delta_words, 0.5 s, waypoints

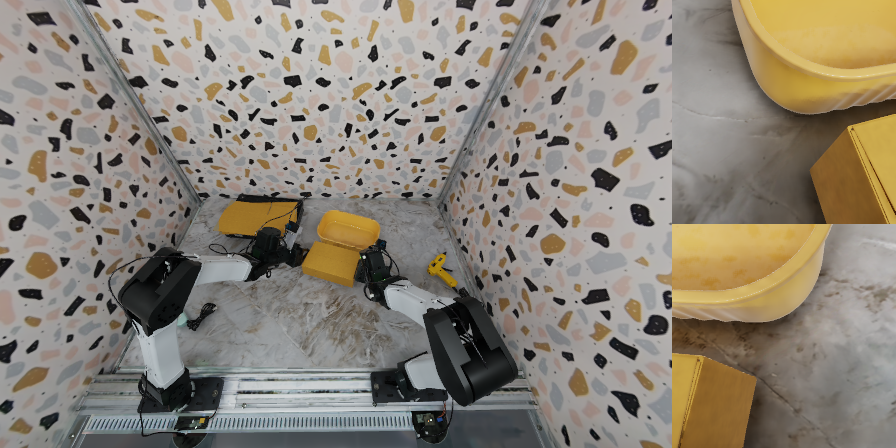R 126 731 407, -1 74 68, 96 19 -19, 52. L -112 730 486, 58 56 59, 79 -20 -58, 52. Camera 791, 1 77 64, 100 -2 0

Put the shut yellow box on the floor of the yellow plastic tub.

R left 4 up 74 away 20 tipaway 1 ccw 3 tipleft 2 open 1 L right 17 up 73 away 15 tipaway 1 cw 2 tipright 1 open 1
